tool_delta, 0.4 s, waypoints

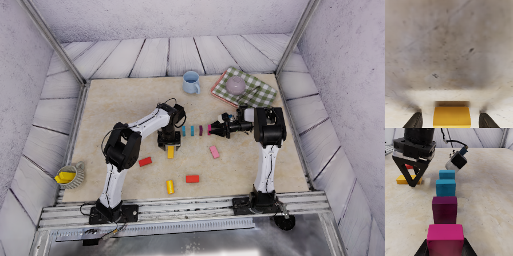R 96 915 489, -99 15 -6, -6 1 100, 28. L -105 939 396, 0 97 -26, 100 0 2, 52. Camera 955, 0 88 48, 100 0 0

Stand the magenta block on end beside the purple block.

R497499500500499501533 L500500500501500500467
